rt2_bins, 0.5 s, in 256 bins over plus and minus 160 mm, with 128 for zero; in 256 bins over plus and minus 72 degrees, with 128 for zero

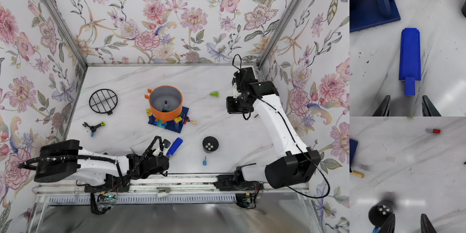R 272 -262 212, 31 0 -95, 2 -100 0, 31. L 123 47 39, 57 -41 -71, -60 -80 -3, 38. Camera -159 4 903, 50 -1 -87, -1 -100 0

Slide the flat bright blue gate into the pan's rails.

0 128 128 128 128 128 128 172 136 121 117 128 128 127 153
